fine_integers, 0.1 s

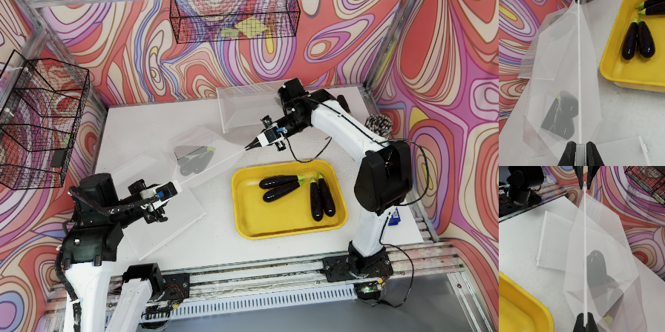R 311 -14 243, -23 91 -35, 77 39 51, 1. L 203 196 248, 61 -64 -47, -78 -36 -51, 7. Camera -114 14 865, 50 -3 -86, -10 -99 -3
31062,-1416,24321,-7807,-19960,-12124,148,20308,19625,24830,19695,-17085,15612,676

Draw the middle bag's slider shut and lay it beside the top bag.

30884,-1249,24597,-7529,-19875,-12277,0,19511,20455,25387,19600,-17295,15822,0
